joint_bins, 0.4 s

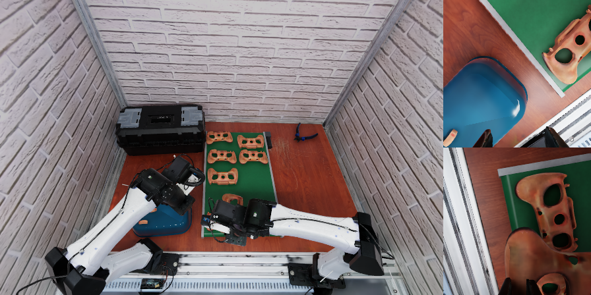R joints 77 94 79 -63 7 -10, 102 24 149, 15 19 -97, 99 -10 14, 13. L joints -31 61 64 -76 2 4, 172 193 188, 21 -17 -96, -58 -82 2, 42. Camera -110 72 900, 60 1 -80, 6 -100 4

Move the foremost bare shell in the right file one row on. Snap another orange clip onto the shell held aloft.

80 132 118 158 135 161 0 212 105 90 140 127 128 113
